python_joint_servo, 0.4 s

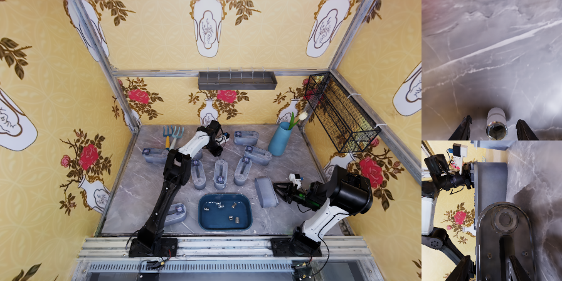R joints -32 105 27 -13 -82 -4, 255 -270 55, 53 84 -14, -3 -14 -99, 38. L joints -27 150 135 -57 9 25, 499 22 26, 20 -27 -94, -80 -60 0, 46. Camera -135 48 886, 64 1 -76, 0 -100 -1
right.servo_j([-0.567, 1.834, 0.473, -0.229, -1.436, -0.070])
right.gripper.move(0.038)
left.servo_j([-0.476, 2.612, 2.348, -1.002, 0.154, 0.430])
left.gripper.move(0.046)

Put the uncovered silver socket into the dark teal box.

right.gripper.move(0.040)
left.servo_j([-0.478, 2.624, 2.337, -0.996, 0.152, 0.419])
